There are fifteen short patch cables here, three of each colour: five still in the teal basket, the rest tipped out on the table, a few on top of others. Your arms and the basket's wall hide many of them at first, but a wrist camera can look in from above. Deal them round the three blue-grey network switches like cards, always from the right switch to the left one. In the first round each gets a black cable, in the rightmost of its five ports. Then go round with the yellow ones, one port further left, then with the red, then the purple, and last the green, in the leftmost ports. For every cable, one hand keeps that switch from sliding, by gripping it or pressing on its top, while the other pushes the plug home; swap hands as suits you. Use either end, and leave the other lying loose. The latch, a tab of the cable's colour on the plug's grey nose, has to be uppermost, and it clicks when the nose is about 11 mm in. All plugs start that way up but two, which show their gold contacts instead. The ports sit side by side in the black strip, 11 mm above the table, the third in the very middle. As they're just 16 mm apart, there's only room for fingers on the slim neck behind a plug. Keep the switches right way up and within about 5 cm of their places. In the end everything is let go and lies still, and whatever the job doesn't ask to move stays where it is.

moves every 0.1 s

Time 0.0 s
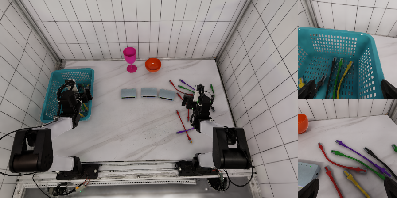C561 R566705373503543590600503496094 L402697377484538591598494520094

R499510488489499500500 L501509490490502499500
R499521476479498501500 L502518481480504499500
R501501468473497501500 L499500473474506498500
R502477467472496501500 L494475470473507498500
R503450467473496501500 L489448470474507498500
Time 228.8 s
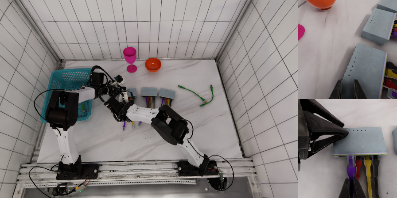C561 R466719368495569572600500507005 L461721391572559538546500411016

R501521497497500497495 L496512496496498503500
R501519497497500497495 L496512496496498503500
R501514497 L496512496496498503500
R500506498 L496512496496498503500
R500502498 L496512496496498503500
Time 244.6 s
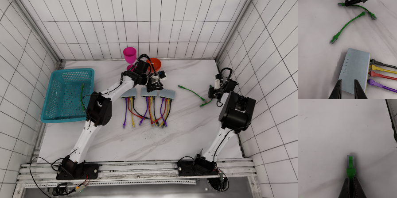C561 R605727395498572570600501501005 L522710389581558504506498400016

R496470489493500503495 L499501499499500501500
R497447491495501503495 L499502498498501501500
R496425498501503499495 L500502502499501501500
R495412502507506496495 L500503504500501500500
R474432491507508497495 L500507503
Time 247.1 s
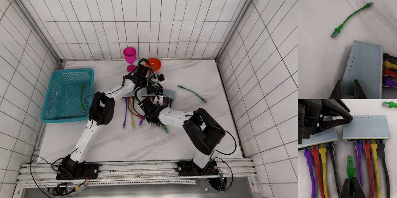C561 R516718362518572567597497478005 L522720392583556504505501400016

R502507511 L497515494497500503500
R500502508 L497515494497500504500
R500501506 L497515494497499504500
R501502505 L496514496497499504500
R502502504 L496513496497499504500
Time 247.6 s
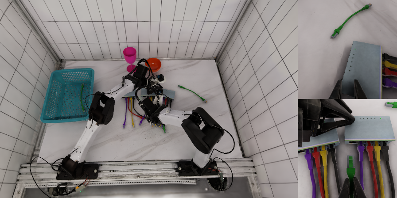C561 R515719363516571568598499478005 L522720392584554504504501400016

R502502504 L496513496497499505500
R503502503 L496513496497499505500
R503502503 L496513497497499505500
R502501502 L496513497497498505500
L497512496497498505500
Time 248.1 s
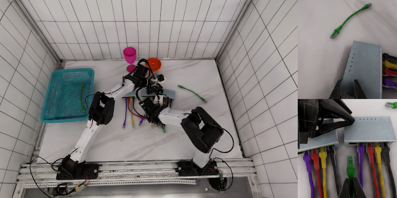C561 R516720364516571569598499478005 L522720392584554504504501400016

L497512497497499504500
L496512497497499504500
L496512497497499504500
L496512497497499504500
L497512497497499504500
R500500502 L496512497497499504500
R499501505501499500495 L496512497497499504500
R502505510 L496512497497499504500
R503508514 L496512497497499504500
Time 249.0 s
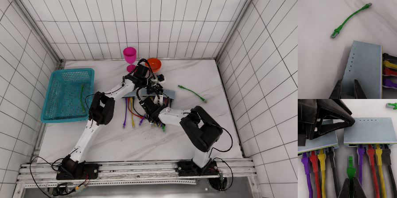C561 R516721365517570569598498478005 L522720392584555504504501400016

R505511514 L497512497497499504500
R505513512499499501495 L497512497497499504500
R502509508 L496512497497499504500
R499505505 L497512497497499503500
R497503501 L496512497497499503500
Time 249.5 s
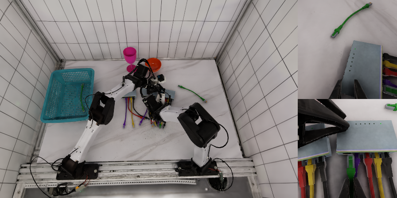C561 R519724369518570569597497477005 L522720392583555504504501400016

R496503500 L496512497497499503500
R497503499 L496512497497499503500
R497503499 L496512497497499503500
R497503499 L497512497497499503500
R497503499 L496512497497499503500
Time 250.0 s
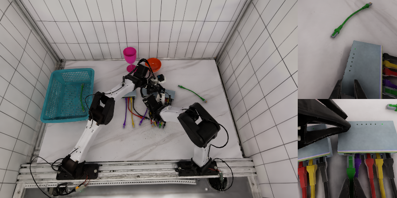C561 R519724369517570570598498478005 L522720392583555504504501400016

R497503498 L496512497497499503500
R499503498 L496512497497499503500
L497512497497499503500
L497512497497499503500
L496512497497499503500
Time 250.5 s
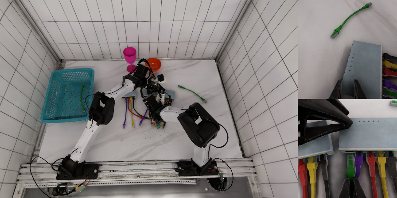C561 R519725369516571569598499479005 L522720392583555504504501400016

L496512497497499503500
L497512497497499503500
R500500501 L496512497497499503500
R500500502 L497512497497499503500
R501500504 L496512497497499503500
R501500506 L496512497497499503500
R501499507 L497512497497499503500
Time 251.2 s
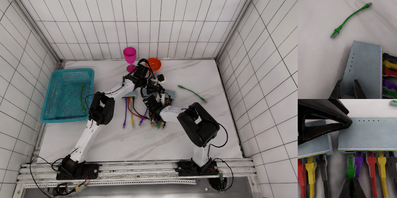C561 R519725369516571569598498479005 L522720392583555504504501400016

R501499508 L497512497497499503500
R501499507 L497512497497499503500
R501499506 L496512497497499503500
R501499504 L497512497497499503500
R501499503 L497512497497499503500
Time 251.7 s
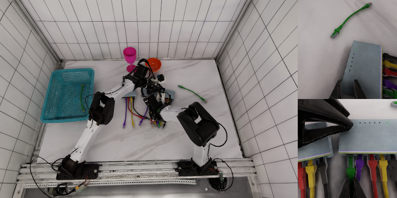C561 R519725370515571569598499479005 L522720392583555504504501400016

R501499503 L497512497497499503500
R501499503 L496512497497499503500
R501498503 L496512497497499503500
R501498502 L497512497497499503500
R501498501 L496512497497499503500
L496512497497499503500
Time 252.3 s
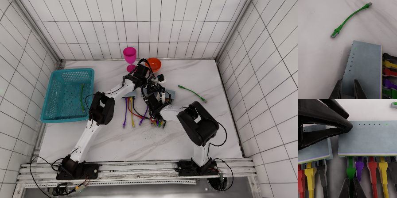C561 R519725371516571569598499479005 L522720392583555504504501400016

L497512497497499503500
L497512497497499503500
L496512497497499503500
L497512497497499503500
L497512497497499503500
R500499501 L496512497497499503500
R500499502 L497512497497499503500
R500499504 L497512497497499503500
R500499506 L497512497497499503500
R501499508 L496512497497499503500
R502499510 L497512497497499503500
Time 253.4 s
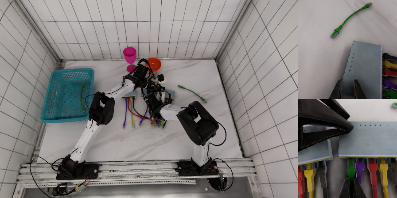C561 R519726372516572568598498479005 L522720392583555504504501400016

R502499509 L497512496497499503500
R502498508 L497512497497499503500
R501498507 L496512497497499503500
R501498506 L496512497497499503500
R501498506 L496512497497499503500
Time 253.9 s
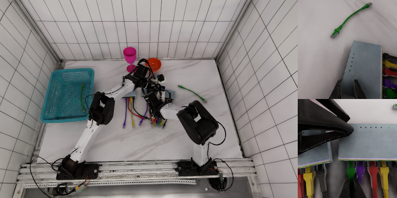C561 R519726373516572568598497480005 L522720392583555504504501400016

R501499505 L497512497497499503500
R501498505 L496512497497499503500
R501498505 L496512497497499503500
R501498505 L497512497497499503500
R500499503 L497512497497499503500
R500499502 L497512497497499503500
R500499502 L496512497497499503500
R500499502 L496512497497499503500
R500499502 L497512497497499503500
R500499502 L497512497497499503500
R500499502 L496512497497499503500
R500499502 L496512497497499503500
R500499502 L496512497497499503500
R500499502 L497512497497499503500
R500499503 L497512497497499503500
R500499503 L497512497497499503500
R501499504 L497512497497499503500
R501499505 L497512497497499503500
R501499504 L496512497497499503500
R501499504 L497512497497499503500
R501499504 L496512497497499503500
R501499504 L496512497497499503500
R501499504 L497512497497499503500
R501499504 L497512497497499503500
R500499505 L497512497497499503500
R501499504 L496512497497499503500
R501499504 L497512496497499503500
R501499504 L496512497497499503500
R501499504 L496512497497499503500
R501499504 L497512497497499503500
R501499505 L497512497497499503500
R501499505 L496512497497499503500
R501498505 L496512497497499503500
R501499505 L497512497497499503500
R501499506 L497512497497499503500
R501499506 L496512497497499503500
R501499506 L496512497497499503500
R501498505501501500495 L496512497497499503500
R501498504 L497512497497499503500
R500498501 L496512497497499503500
R500498499 L497512497497499503500
R499499498 L497512497497499503500
R499499497 L496512497497499503500
R499499497 L497512497497499503500
R499499497 L497512497497499503500
R499499497 L496512497497499503500
R499499497 L497512497497499503500
R499499497 L496512497497499503500
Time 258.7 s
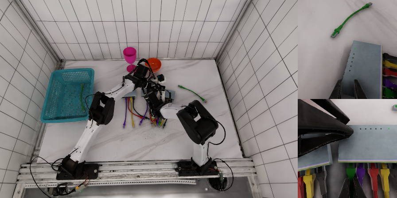C561 R519726373516572568598498479005 L522720392583555504504501400016

R500499497 L496512497497499503500
R501499498 L496512497497499503500
R501499498 L496512497497499503500
R502499498 L497512497497499503500
R502499498 L497512497497499503500
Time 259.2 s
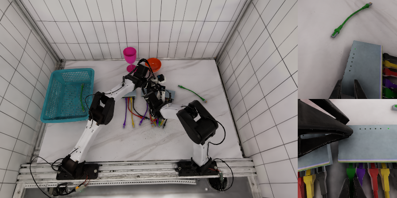C561 R519726373516571568598499478005 L522720392583555504504501400016

R502499498 L496512497497499503500
R502499498 L496512497497499503500
R502499498 L497512497497499503500
R502499497 L497512497497499503500
R501499497 L497512497497499503500
R501499496 L496512497497499503500
R501499495 L497512497497499503500
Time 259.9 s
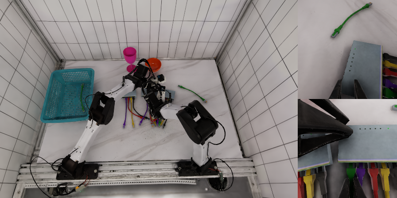C561 R519726373516571569598499478005 L522720392583555504504501400016

R501499495 L496512497497499503500
R501499496 L497512497497499503500
R501499496 L496512497497499503500
R501499496 L496512497497499503500
R501499496 L497512497497499503500
R501499496 L497512497497499503500
R501499497 L496512497497499503500
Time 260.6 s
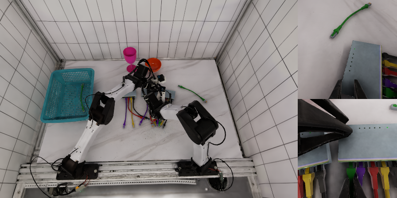C561 R520726372517571569597499478005 L523720391584555504504501400016

L496512498497498504500
L496512499497498504500
L495512499498498504500
L495512499498498503500
L495512500498498503500
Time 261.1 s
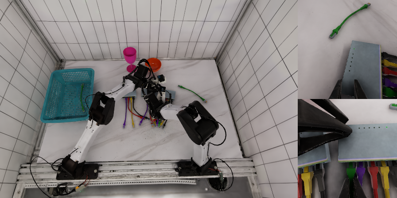C561 R520725372517571568597498478005 L523720391584555503503501400016

L495512500498498503500
L495512500497498504500
L495512500497498504500
R499500501 L495512500497498504500
R498500503 L495512501498498503500
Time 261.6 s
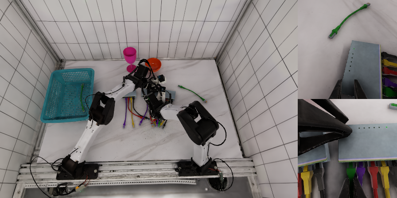C561 R520725372517571568597497478005 L523720391583555503503501400016

R499500505 L495512501498498503500
R499500507 L495512501498498503500
R499500507 L495512501498498503500
R500500508 L495512501498498503500
R500499508 L495512501498498503500
R499499508 L495512501498498503500
R499500508 L495512501498498503500
R499499508 L495512501498498503500
R499499508 L495512501498498503500
R497499507 L495512501498498503500
R497500507 L495512501498498503500
R497500507 L495512501498498503500
R497500507 L495512501498498503500
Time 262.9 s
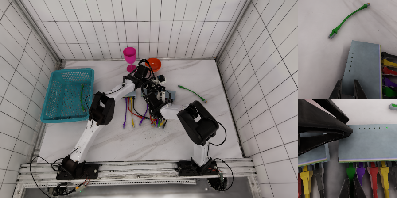C561 R520725372518572567598496479005 L523720391583555503503501400016

R497500506 L495512501498498503500
R497499505502500502495 L495512501498498503500
R497499505502500502495 L495512501498498503500
R497499505502500502495 L495512501498498503500
R497499505502500502495 L495512501498498503500
R497499505 L495512501498498503500
R497499505 L495512501498498503500
R497499505 L495512501498498503500
R497499505 L495512501498498503500
R497499505 L495512501498498503500
R499499503502500502514 L495512501498498503500
R500500500502500502505 L495512501498498503500
L495512501498498503500
R501506492 L495512501498498503500
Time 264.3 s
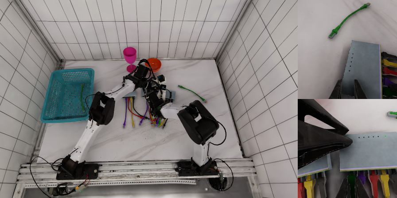C561 R520723375518569570597499477010 L523720391583555503503501400016

R499501491498498500500 L495512501498498503500
R499496490499498501500 L495512501498498503500
R498480491502498503500 L495510501498498503500
R497463492505498506500 L495509501498498503500
R494455494507495507500 L496496501499498502500
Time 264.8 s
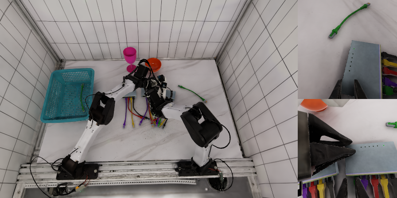C561 R519715377514564576597507477010 L523720391583555503503501400016

R491458495506492507500 L498483502500498501500
R493479495500480502500 L500470503502498500500
R494497495495469498500 L501457504504498499500
R509509497492458494513 L502455504505498497500
R518513498491450493513 L502454505505499496500
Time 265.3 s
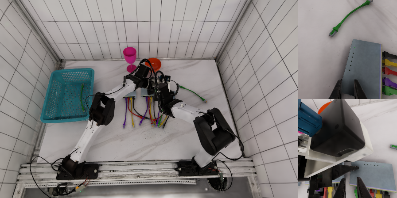C561 R523705382495561579599511499019 L523720391581559505506501400016

R509511493493459495508 L503455504505500494500
R491507487495469498500 L504454504505501493500
R475507481496477500500 L504454504504501493500
R476506480495483501500 L505454504504502492500
R484506482495489501500 L505454504504502492500
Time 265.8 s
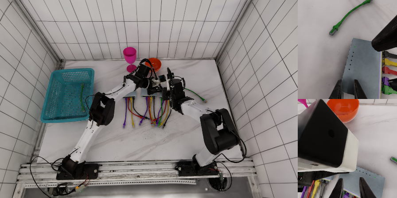C561 R526706384478563575597507523023 L522720390579561505506501400016

R487507483495492501500 L505454504505502492500
R491507485495494501500 L506455505506502491500
R495508488495497501500 L507456506507502491500
R499506493497499500500 L508459508507502490500
R500504497 L507467508507501492500
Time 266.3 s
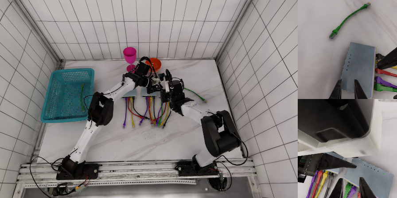C561 R523706380472564572595509529023 L522715390580560505506500400016

R501505498 L507475507506501493500
R502506498 L506483505505501495500
R501503500 L504493502503501497500
R501501501 L502502500
R501501502 L500507499
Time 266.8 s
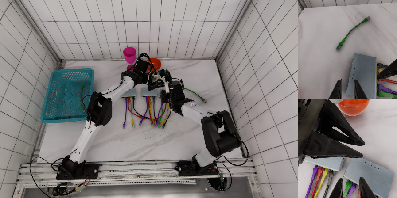C561 R523707379473565571595509529023 L524708392584553507505505400016

R501501502 L499509498
L499508498
L499509498
L499508498
L499508498
L499508498
L499507498
L499507499
R500498501 L499505499
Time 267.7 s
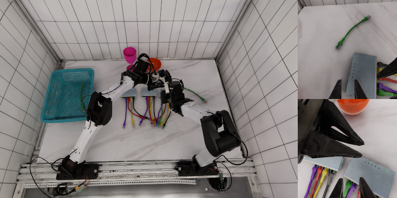C561 R523708379473566570595509529023 L523708392584554507505505400016

R500497501 L500504499
R500497501 L500504499
R500497501 L500504500
R500498501 L499504500
R500497501 L499504500
R500497501 L499504500
R500498501 L500504500
R500498501 L500503500
R500498501 L500503500
L499503500
L500503500
L500503500
L500503500
L500502500
L500502500
L500502500
L494499505501496500500
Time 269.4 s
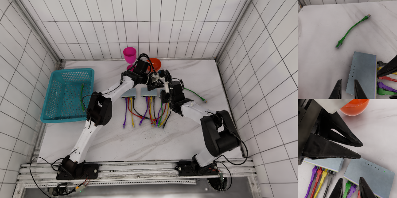C561 R523707379473565571595509528023 L523709392584554507505505400016

L488497509502492500500
R498500499499496500500 L468496509500485502500
R496501497498493499500 L451481511500478502500
R501503498498484498500 L437460516503474501500
R505505498497476497500 L430456519503472501500
